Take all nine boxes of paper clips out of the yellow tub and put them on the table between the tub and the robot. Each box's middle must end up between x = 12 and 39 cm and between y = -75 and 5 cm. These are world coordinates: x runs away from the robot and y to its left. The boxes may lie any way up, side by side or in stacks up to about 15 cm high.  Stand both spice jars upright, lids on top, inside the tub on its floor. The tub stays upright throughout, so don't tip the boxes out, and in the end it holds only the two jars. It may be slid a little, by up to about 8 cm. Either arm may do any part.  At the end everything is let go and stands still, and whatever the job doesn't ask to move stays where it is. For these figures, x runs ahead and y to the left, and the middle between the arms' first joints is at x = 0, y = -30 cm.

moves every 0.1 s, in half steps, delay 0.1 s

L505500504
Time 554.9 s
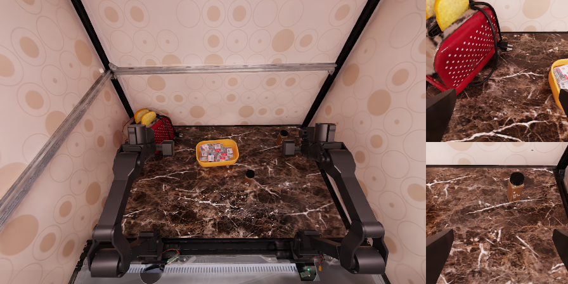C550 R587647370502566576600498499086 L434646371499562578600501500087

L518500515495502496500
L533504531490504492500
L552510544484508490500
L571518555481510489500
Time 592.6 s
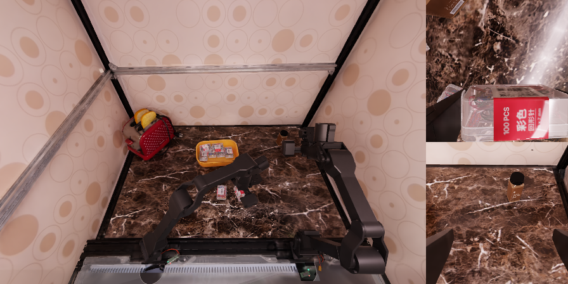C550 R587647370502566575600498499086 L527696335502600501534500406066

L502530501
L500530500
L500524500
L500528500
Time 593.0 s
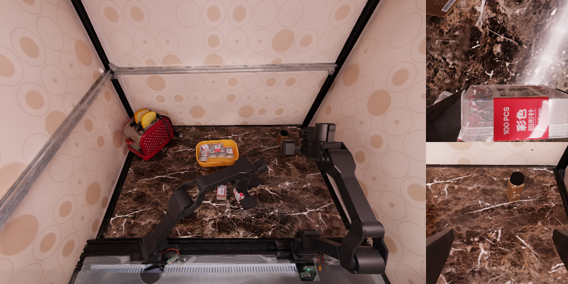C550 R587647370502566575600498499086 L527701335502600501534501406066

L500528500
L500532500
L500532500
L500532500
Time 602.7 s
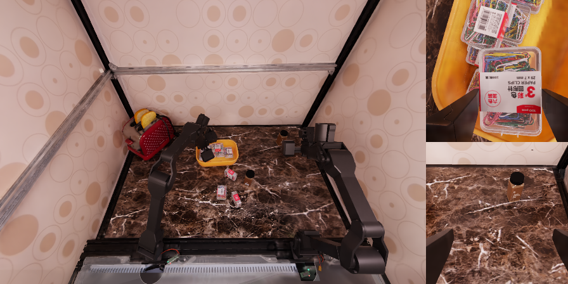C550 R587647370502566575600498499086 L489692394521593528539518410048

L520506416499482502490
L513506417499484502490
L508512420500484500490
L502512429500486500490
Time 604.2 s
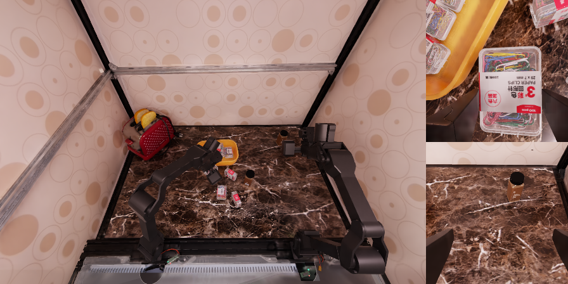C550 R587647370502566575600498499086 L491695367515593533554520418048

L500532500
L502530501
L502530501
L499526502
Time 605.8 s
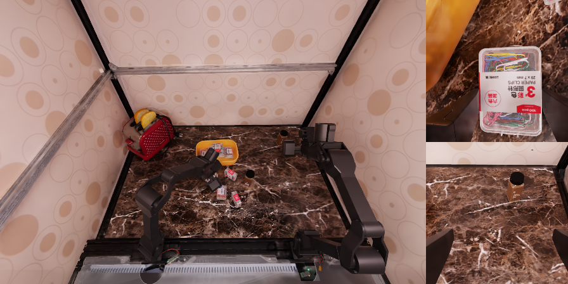C550 R587647370502566575600498499086 L491713368516593533554520419049

L498504499499500502513
L499500497
L499484502
L500474500
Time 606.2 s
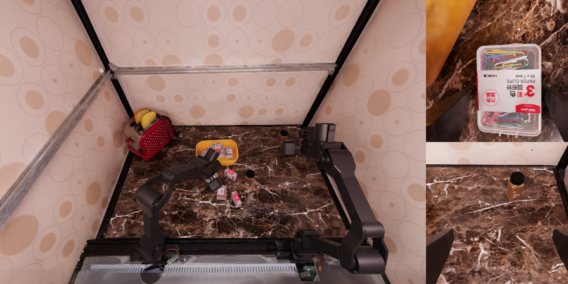C550 R587647370502566575600498499086 L491713367515593533555520419063

L502480501
L500480500
L498478499
L500468500
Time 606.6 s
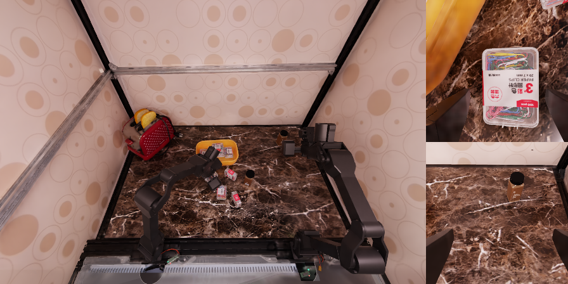C550 R587647370502566575600498499086 L491708368515593533555520419063

L500468500
L498468499
L499470497
L500472500
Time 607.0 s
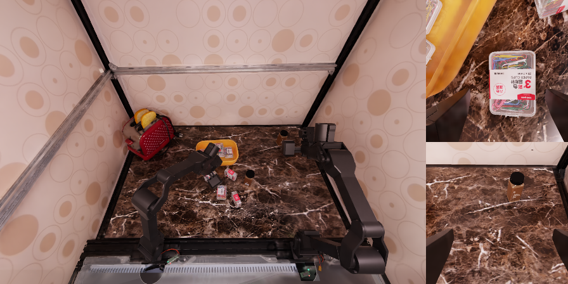C550 R587647370502566575600498499086 L491702367515593533555520419063

L500484500
L500496500
hold
hold
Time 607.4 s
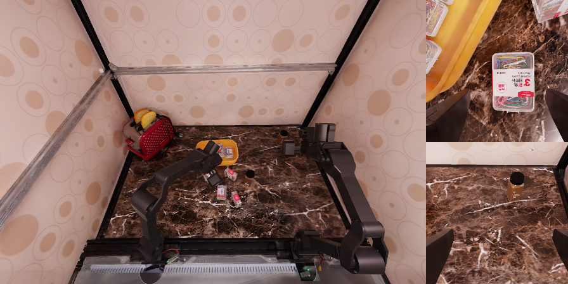C550 R587647370502566575600498499086 L491700368515593533555520419063

L501498503501496498500
L507494517501488496500
L514488539502476494500
L520482558503464492500
L522480569503458491500
L525480579505452487500
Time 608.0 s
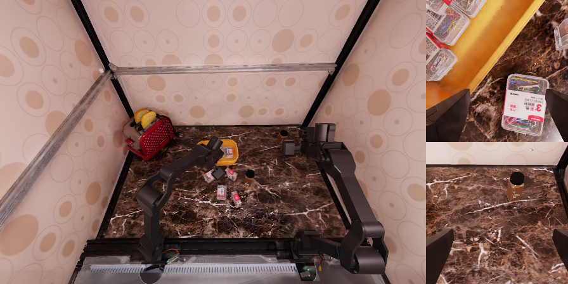C550 R587647370502566575600498499086 L495698378511592538572519433063

L525482583506446483500
L525482583509444482500
L522486580509444482500
L519488577509446482500
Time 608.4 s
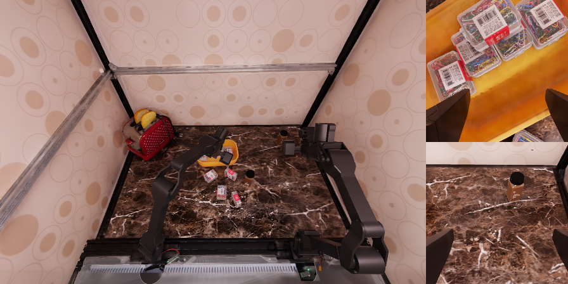C550 R587647370502566575600498499086 L500695395505588546593513466063

L514494569509448482500
L511496557509454482500
L507498545510462484500
L506502532507472488500
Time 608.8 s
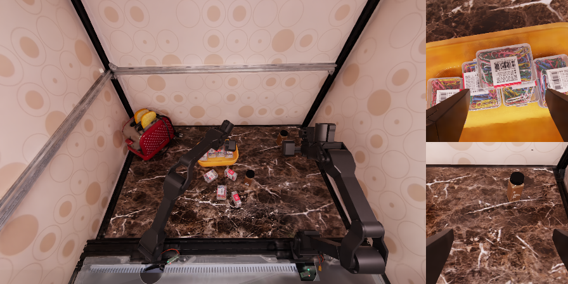C550 R587647370502566575600498499086 L503694407498585552600503499063

L504500518505484493500
L501500509501494496500
hold
hold
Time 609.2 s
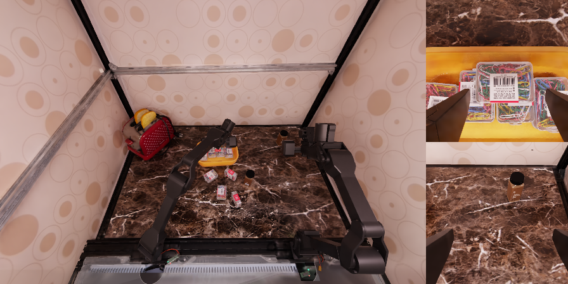C550 R587647370502566575600498499086 L503695409497584554600500506063

hold
hold
L501510504500500500519
L498522512500498500519
L499528515500500500510
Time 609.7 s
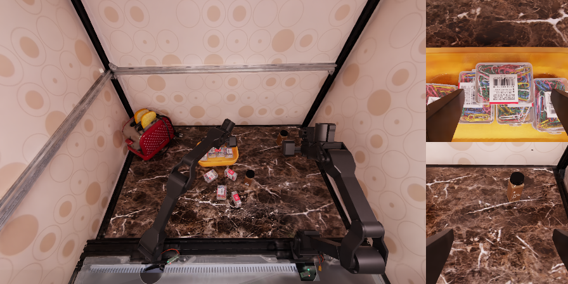C550 R587647370502566575600498499086 L503696410497584554600500506085

L499528515
L499516508
L501514504
L499512504498500499500
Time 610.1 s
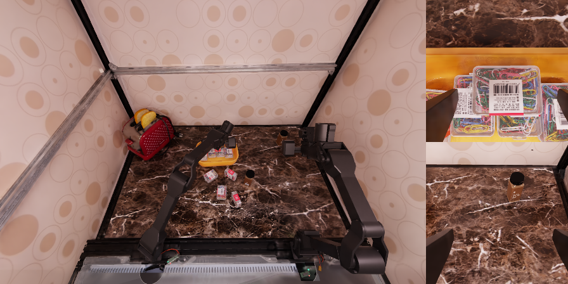C550 R587647370502566575600498499086 L503700412497584554600500506083

L501524504
L501528504
L501520503
L499518502
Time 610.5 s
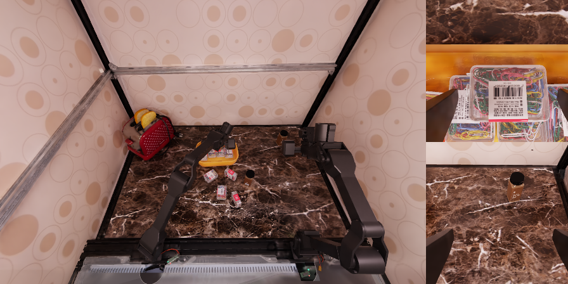C550 R587647370502566575600498499086 L503705413498585553600499506083

L499518502
L500516500
L500510500
L500504500498500499469
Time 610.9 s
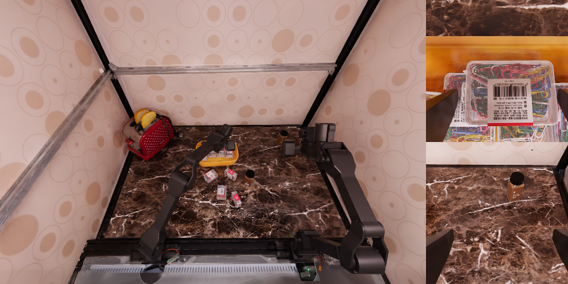C550 R587647370502566575600498499086 L503708413498585553600499506083

L500502500498500499469
L500502500500498500484
L500500500500500500488
L497500501499500502489
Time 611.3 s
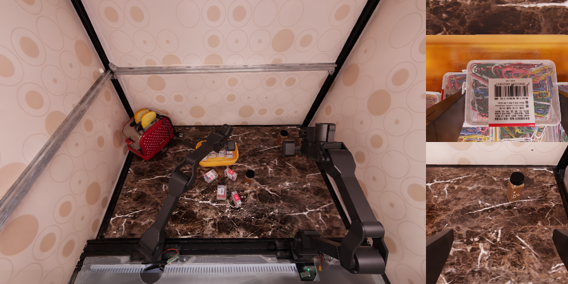C550 R587647370502566575600498499086 L503708413498585553600499505065

L500498500500500500489
L499490497
L496476499
L501470496
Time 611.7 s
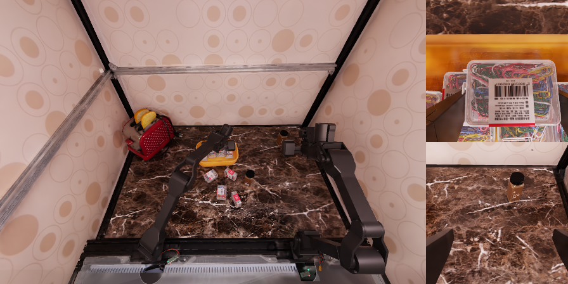C550 R587647370502566575600498499086 L503707412497585552600500506065

L501466496502500501490
L502464494
L503470492
L501480496
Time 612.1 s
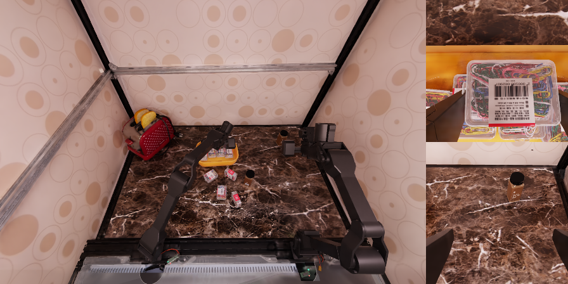C550 R587647370502566575600498499086 L503700412497585553600500505065

L503482492502500501490
L500476489
L500470487504500499490
L501480492
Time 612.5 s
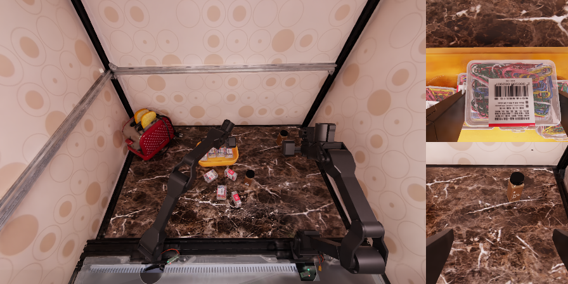C550 R587647370502566575600498499086 L503696410497584554600500505065

L501494496
hold
hold
L499498497
L491496495
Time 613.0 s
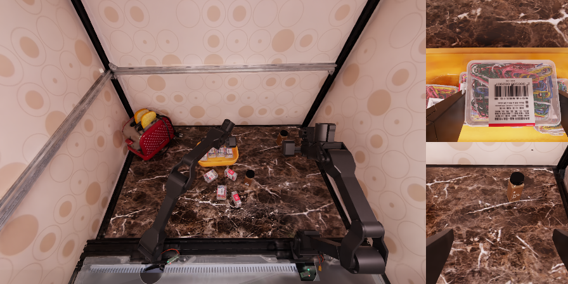C550 R587647370502566575600498499086 L503695409497584554600500505065

L483490488498498499490
L471490481498496499490
L463488474500494500490
L455490465500494500490
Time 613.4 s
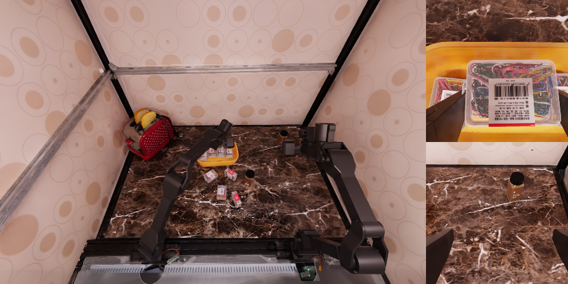C550 R587647370502566575600498499086 L498694406496584554600500508065

L452492457500494500490
L445494451498492499490
L439498444498490499490
L435502438500492500490
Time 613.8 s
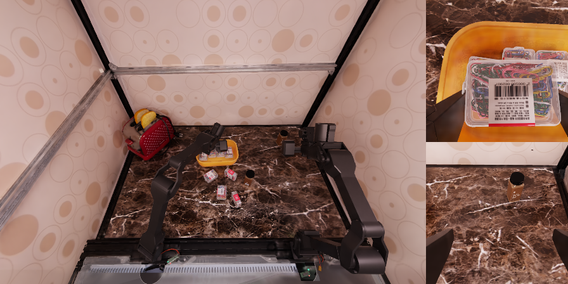C550 R587647370502566575600498499086 L487692396493585552599500513065

L434506434500492500490
L433512431497492501490
L438518429497492501490
L444520431500494500490
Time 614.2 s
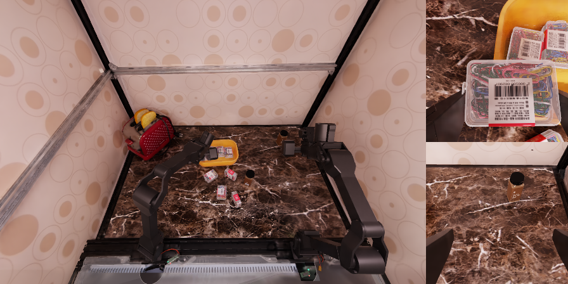C550 R587647370502566575600498499086 L473694382489585551598501519065

L446520436500494500490
L455520443500494500490
L464518453
L472514465500496500490
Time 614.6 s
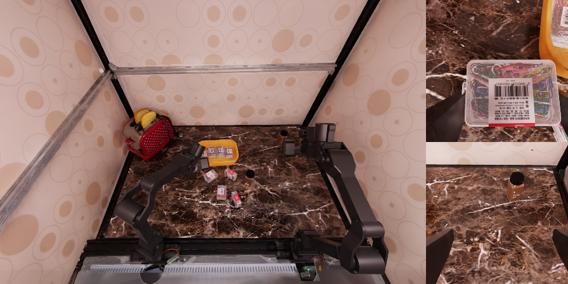C550 R587647370502566575600498499086 L464698370487585551597501523065

L484508479
L495502492
hold
hold
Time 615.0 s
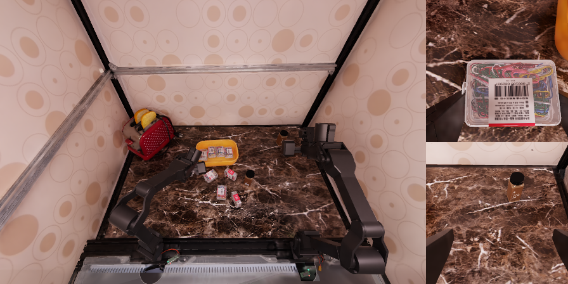C550 R587647370502566575600498499086 L462699368487585551597501524065

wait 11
L500512500
L499524502
L500532500
L500530500
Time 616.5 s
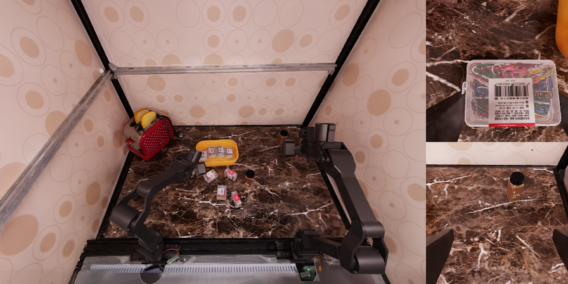C550 R587647370502566575600498499086 L462702368487585551597501524065

L500524500
L502526501
L502528501
L500532500
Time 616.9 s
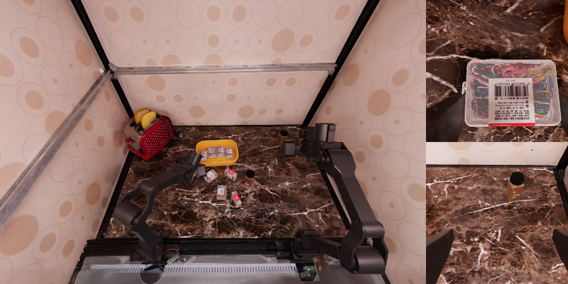C550 R587647370502566575600498499086 L462707368487585551597501524065

L500532500
L500528500
L500524500
L500522500
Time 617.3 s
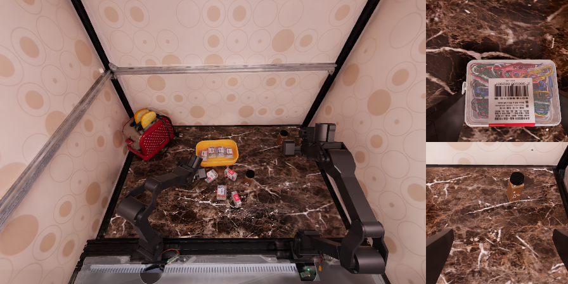C550 R587647370502566575600498499086 L462713368487585551597501524065

L502516501
L503508499
L501504498500500500519
L500502500500500500519
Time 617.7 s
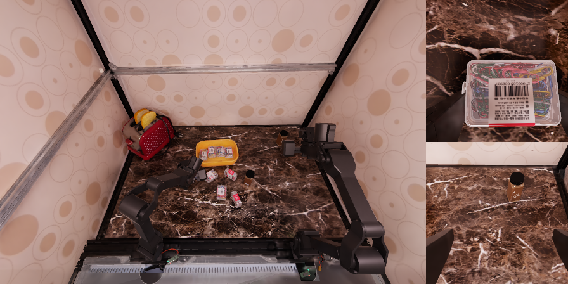C550 R587647370502566575600498499086 L462715368487585551597501524068

L500500500498500499514
L500496500
L500484500
L500476500
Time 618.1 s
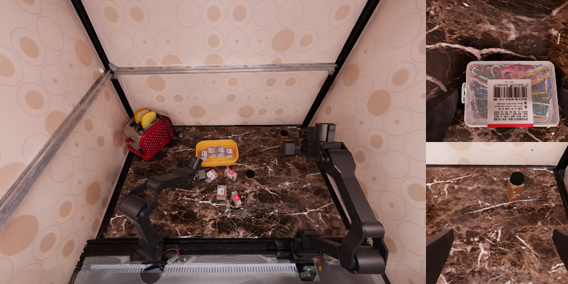C550 R587647370502566575600498499086 L461714368487585550597501524084

L500482500
L501482498
L499478497
L498470499
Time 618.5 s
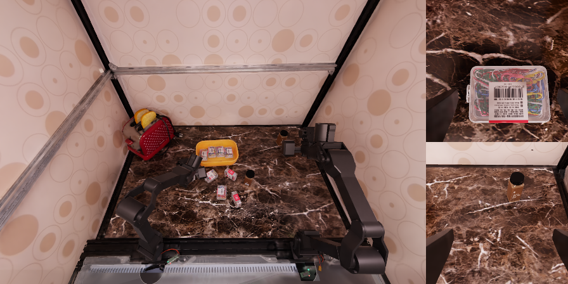C550 R587647370502566575600498499086 L462709368487585551597501524084

L500470500
L501470498
L501470498
L501474498
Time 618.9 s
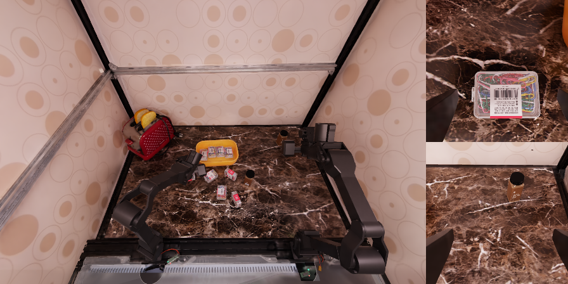C550 R587647370502566575600498499086 L462703368487585551597501524084

L502484501
hold
hold
hold
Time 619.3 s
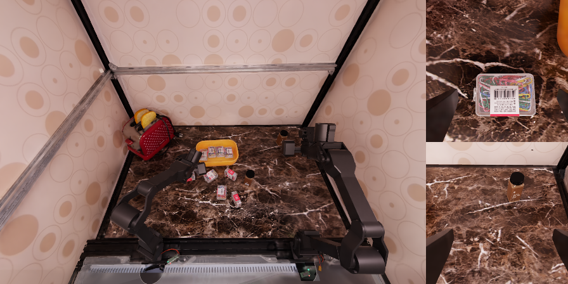C550 R587647370502566575600498499086 L462701368487585551597501524084

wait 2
L501498503
L510494512501502498500
L521488525499506497500
L533484533495508496500
L540480542493510495500
L548480549493512495500
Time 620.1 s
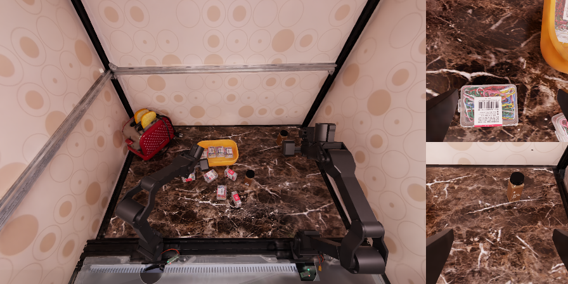C550 R587647370502566575600498499086 L468698374492587549598498520084

L553478553493514495500
L557476554492514493500
L559478553490514492500
L559480553492516493500
